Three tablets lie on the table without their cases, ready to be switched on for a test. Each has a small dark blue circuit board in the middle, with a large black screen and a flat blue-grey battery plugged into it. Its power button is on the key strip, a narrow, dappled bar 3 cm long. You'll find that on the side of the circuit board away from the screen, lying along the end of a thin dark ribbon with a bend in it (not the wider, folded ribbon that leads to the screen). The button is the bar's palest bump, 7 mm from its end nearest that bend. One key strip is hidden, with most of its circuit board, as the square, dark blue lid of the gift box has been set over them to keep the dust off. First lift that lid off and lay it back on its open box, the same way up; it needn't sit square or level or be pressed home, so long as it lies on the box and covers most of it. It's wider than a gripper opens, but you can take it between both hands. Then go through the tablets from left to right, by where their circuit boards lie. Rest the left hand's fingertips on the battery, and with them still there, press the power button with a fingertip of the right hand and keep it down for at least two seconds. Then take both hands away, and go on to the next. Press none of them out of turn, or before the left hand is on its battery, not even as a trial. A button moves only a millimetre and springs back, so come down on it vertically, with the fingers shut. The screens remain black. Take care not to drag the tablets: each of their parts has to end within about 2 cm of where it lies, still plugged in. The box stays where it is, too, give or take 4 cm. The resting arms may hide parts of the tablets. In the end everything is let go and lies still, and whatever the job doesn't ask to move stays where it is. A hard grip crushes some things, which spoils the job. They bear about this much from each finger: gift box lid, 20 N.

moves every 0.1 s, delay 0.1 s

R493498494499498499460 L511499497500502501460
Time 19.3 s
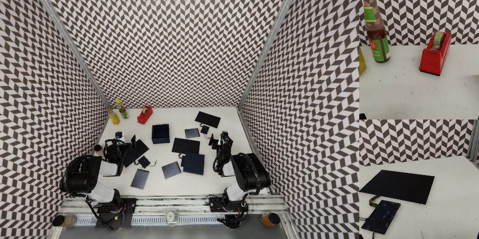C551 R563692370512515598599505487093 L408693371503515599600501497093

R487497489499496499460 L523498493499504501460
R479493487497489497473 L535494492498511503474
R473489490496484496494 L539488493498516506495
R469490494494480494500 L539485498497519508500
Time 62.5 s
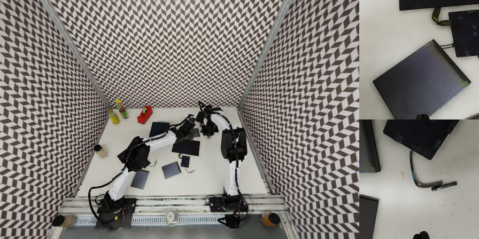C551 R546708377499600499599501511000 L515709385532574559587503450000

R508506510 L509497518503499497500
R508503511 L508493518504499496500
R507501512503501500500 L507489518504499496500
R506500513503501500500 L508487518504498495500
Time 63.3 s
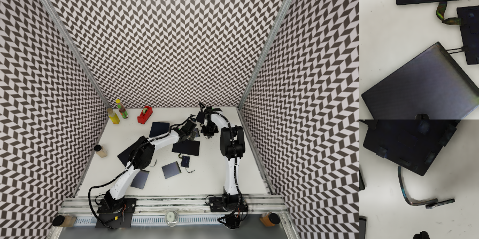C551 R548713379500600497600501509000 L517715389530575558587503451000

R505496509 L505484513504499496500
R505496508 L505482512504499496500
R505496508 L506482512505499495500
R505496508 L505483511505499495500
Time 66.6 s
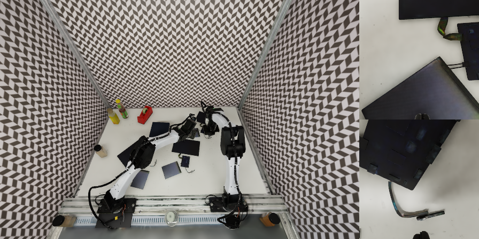C551 R550714382499600500600501509000 L518714392533571562588501452000

R500510497 L500515500
R500510497 L500515500
R500510496 L500517500
R500509496 L500518500
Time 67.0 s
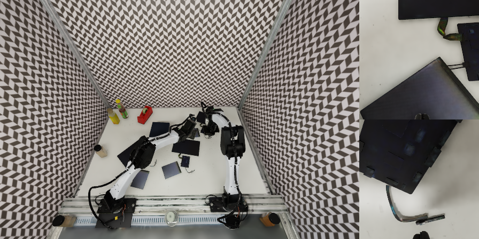C551 R550715382499600500600501509000 L518715392533571562588501452000

R500508496 L500518500
R500507496 L498522499498500502500
R500507496 L497526498497500503500
R500506495 L495528497496500504500
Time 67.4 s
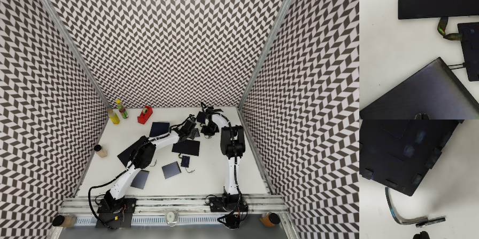C551 R550716382499600500600501509000 L518716392533571562588501452000

R500506495 L494529496496500504500
R500505496 L493529496495500505500
R500502499 L494527496496500505500
L493527496495500505500
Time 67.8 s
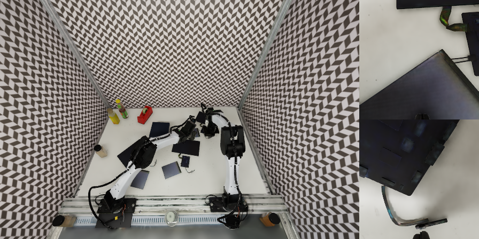C551 R550717381499600499600501509000 L518719392532573561588502452000

L492527496495500505500
L491529495495500505500
L490531494494500506500
L489534493494499506500
L488537492493499507500
L487539492492500508500
L486541491492500508500
L487541491492500508500
L487540491492500508500
L487540491492500508500
L487540491492499508500
L486540491492499508500
L487540491492500508500
L487540491492500508500
L487540491492500508500
R500501499 L487540491492500508500
R500503499 L487539491492500508500
R500504499 L487540491492500508500
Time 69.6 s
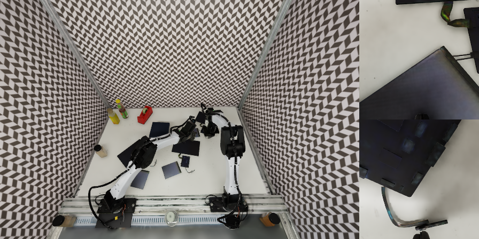C551 R550718380499600498600501509000 L517720391532573560588502452000

R500504501 L487540491492499508500
R499504503 L487540491492499508500
R499504503 L487539491492500508500
R499505503 L487540491492500508500
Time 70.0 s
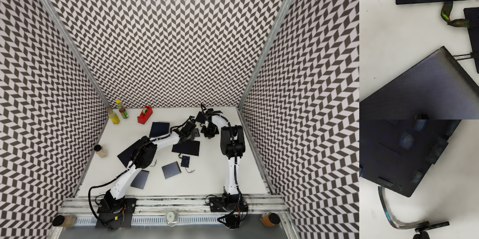C551 R550719380499600498600501509000 L517720391532573560588502452000

R500506502 L487540491492500508500
R500507502 L487540491492500508500
R499510502 L487540491492500508500
R499509502 L487540491492500508500
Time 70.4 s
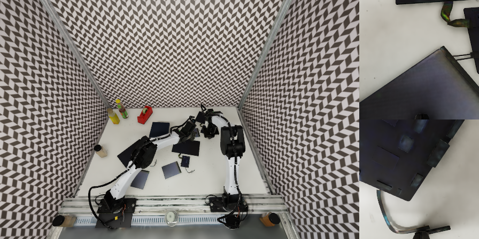C551 R550720380499600499600501509000 L517720391532573560588502452000

R499507502 L487539491492500508500
R500507502 L487540491492499508500
R500507502 L487540491492499508500
R500507502 L487540491492500508500
R499507502 L487540491492500508500
R499507502 L487540491492500508500
R500506502 L487539491492500508500
R500506502 L487540491492500508500
R500506502 L487540491492499508500
R500506502 L487540491492500508500
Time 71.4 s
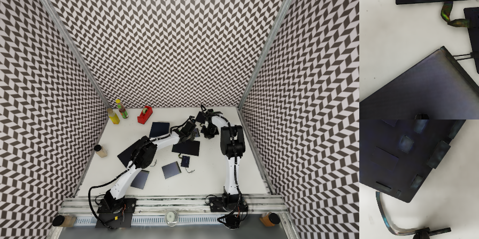C551 R550720380499600499600501509000 L517720391532573560588502452000

R500506502 L487539491492500508500
R499506502 L487540491492500508500
R499506502 L487540491492499508500
R500506502 L487540491492499508500
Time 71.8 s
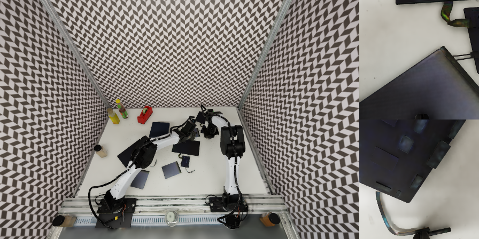C551 R550720380499600499600501509000 L517720391532573560588502452000

R500506502 L487540491492500508500
R500506502 L487540491492500508500
R499506502 L487539491492500508500
R499506502 L487540491492500508500
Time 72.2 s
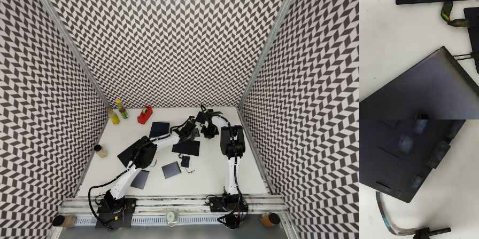C551 R550720380499600499600501509000 L517720391532573560588502452000

R500506502 L487540491492500508500
R500506502 L487539491492499508500
R500507502 L487539491492499508500
R499506502 L487540491492500508500
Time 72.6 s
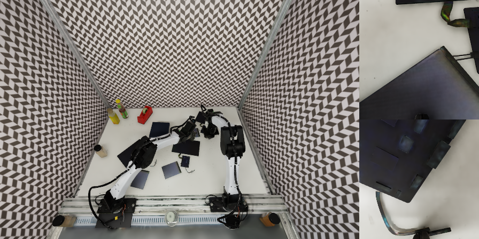C551 R550720380499600499600501509000 L517720391532573560588502452000

R500506502 L487540491492500508500
R500506502 L487540491492500508500
R500506502 L487540491492500508500
R499506502 L487540491492500508500
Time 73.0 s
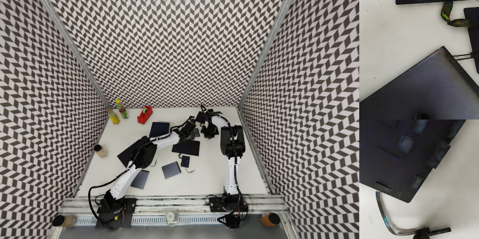C551 R550720380499600499600501509000 L517720391532573560588502452000

R499506502 L487540491492500508500
R499506502 L487540491492499508500
R500506502 L487539491492499508500
R500491502 L495519497497500503500
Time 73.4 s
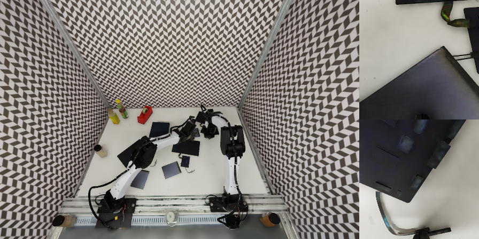C551 R550720380499600499600501509000 L517720391532573560588502452000

R500476502 L503498503502500499500
R500463502 L503485503
R500453502 L502472503
R500440496 L498451498
R501431488 L494430493
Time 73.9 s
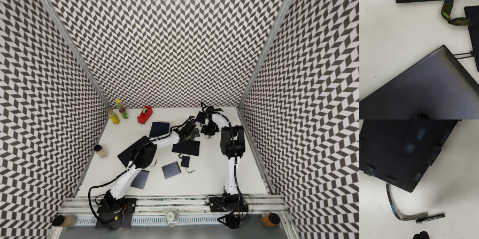C551 R550712382499600499600501509000 L517719391530575559587503452000

R502424476 L485416483503500497500
R502437477 L489419487505500495500
R503435469 L483419481506500495500
R503452476 L489447487504500496500
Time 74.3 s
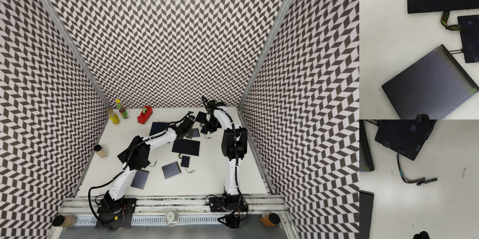C551 R550697378499600498600501509000 L513701387532573560588502452000

R502464484 L490472489
R501473491 L497483496
R501478495 L499486497
R501479496503500501500 L500484498502499498500
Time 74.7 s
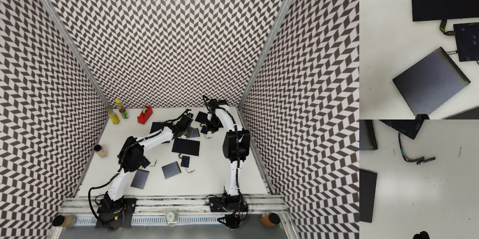C551 R551693374500600496600501509000 L510698385531574560587502452000

R501479497504500501500 L500483498503499498500
R501480498504500500500 L500483499503499498500
R501484499504500500500 L501483499503499498500
R501492500 L502485500503499498500
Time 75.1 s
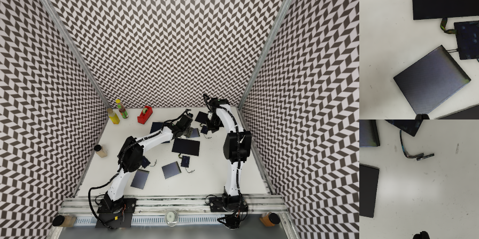C551 R551688374499600499600501510000 L510696384531574560588502452000

L502490500
R500504500 L501496501
R500504501
R500504501
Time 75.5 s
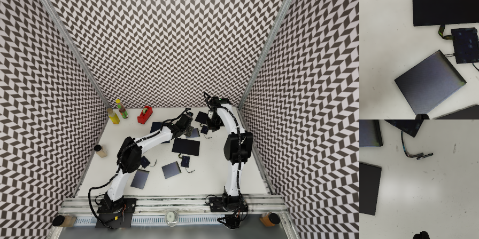C551 R551687374499600500600501510000 L510694384531572561588502452000

R500504501
R500504501
R500504501
R500504501
R500504501
R500504501
R500504500
R500504500
R500504500
R500503500
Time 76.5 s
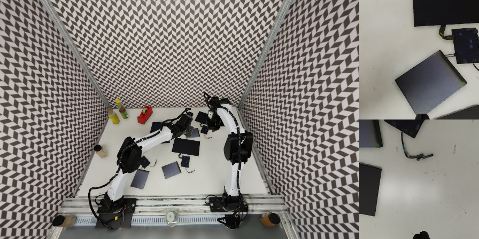C551 R551687374499600500600501510000 L510694384531572562588502452000

R500502500
hold
R500501499499501500540 L501500501500501499540
R500500499499501500540 L501500500500501499540
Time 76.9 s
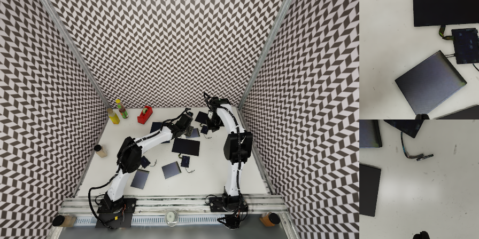C551 R551688374499600500600501510013 L510693384531572562588502452014

R500500499499501500540 L501500500500501500540
R500499499500500500540 L501501499499501500540
R500498499500500500540 L501501499499501500540
R500498499500500500528 L501501499499501500528
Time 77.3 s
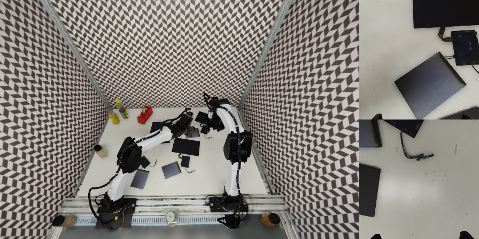C551 R551688374499600499600501510080 L510693384532572562588502452081

R500498499500500500512 L501502498499501500511
R500498499500500500505
R500498500
R500498500
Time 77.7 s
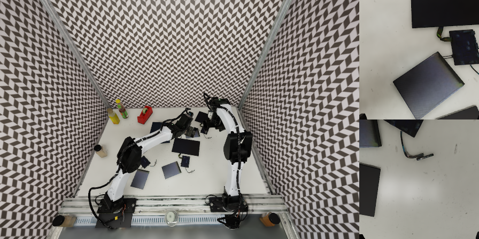C551 R551688374499600499600501510091 L511693384533572561588501452092

R500498500
R500498501
R500498501
R500498501
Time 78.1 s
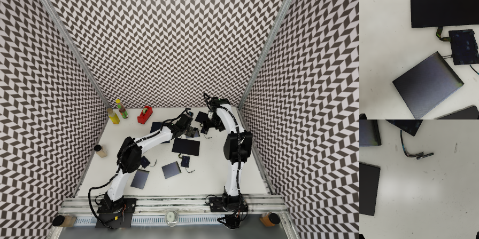C551 R551688373499600499600501510091 L511693384533572561588501452092

R500498501
hold
hold
hold
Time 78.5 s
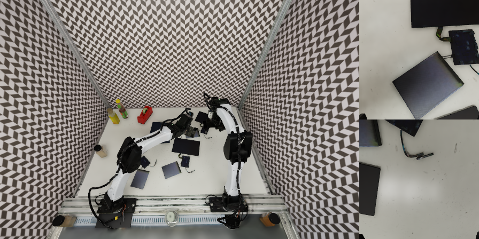C551 R551688374499600499600501510091 L511693384533572561588501452092

hold
hold
hold
hold
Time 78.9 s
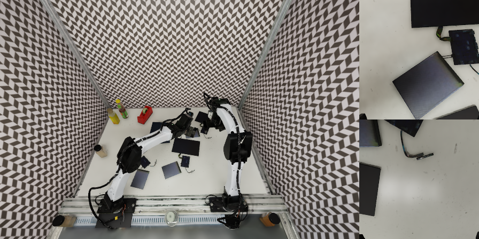C551 R551688374499600499600501510091 L511693384533572561588501452092

done
